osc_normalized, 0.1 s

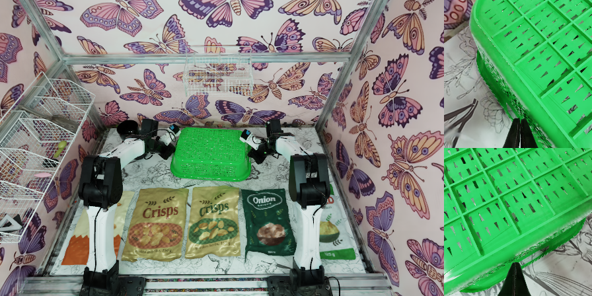R 518 -184 59, 33 50 -80, 83 -56 -1, 0. L 552 171 59, 46 -41 -79, -68 -73 -2, 0. Camera -112 -54 895, 63 0 -78, -1 -100 0

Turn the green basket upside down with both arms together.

[-0.004, 0.000, -0.001, 0.000, 0.000, 0.000, 1.00, 0.000, 0.000, 0.000, 0.000, 0.000, 0.000, 1.00]
